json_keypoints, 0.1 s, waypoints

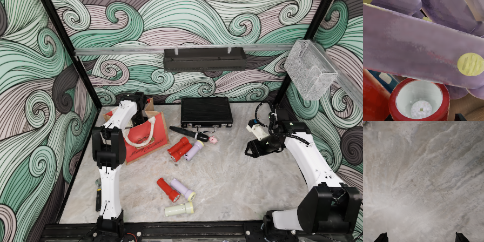R 279 -264 168, 28 29 -92, 37 -91 -18, 58. L 442 250 87, 4 3 -100, 98 -17 3, 51. Camera -161 25 879, 66 2 -75, -1 -100 -3
{"right": {"points": [245.6, -299.6, 278.3, 264.4, -228.9, 175.5, 293.1, -299.9, 161.4]}, "left": {"points": [437.9, 245.5, 206.7, 477.1, 243.4, 87.9, 407.4, 255.7, 85.8]}}

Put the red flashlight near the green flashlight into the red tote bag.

{"right": {"points": [245.6, -299.0, 277.8, 264.4, -228.1, 174.9, 293.6, -299.9, 161.0]}, "left": {"points": [431.0, 238.7, 216.3, 478.1, 239.4, 100.3, 408.8, 257.2, 94.5]}}
